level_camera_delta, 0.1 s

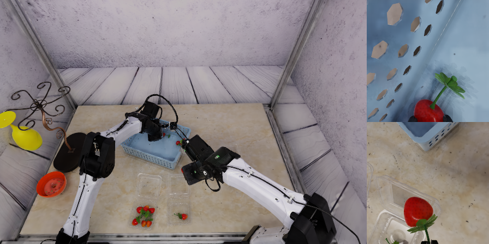R 24 713 365, -29 90 33, 88 12 46, 0. L -120 853 657, 31 88 36, 14 33 -93, 18. Camera 874, -1 75 66, 100 1 0

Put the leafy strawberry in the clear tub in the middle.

R494510460495477493500 L498484495500500500493
